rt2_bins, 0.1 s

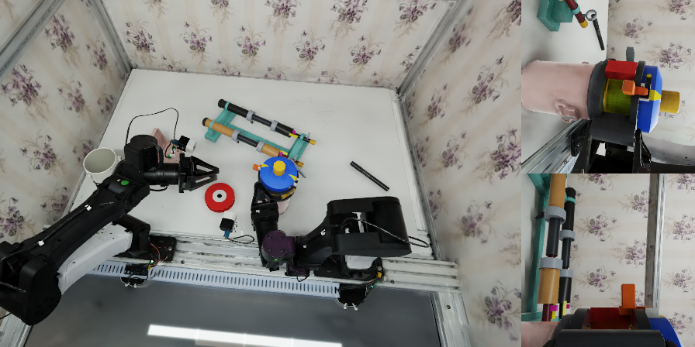R 142 -29 155, 96 28 2, -2 1 100, 56. L 174 99 182, 24 -94 -26, 6 -25 97, 29. Camera -188 -47 839, 50 3 -87, 9 -100 2

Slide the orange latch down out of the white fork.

0 128 128 128 128 128 128 121 128 128 128 128 128 128 171
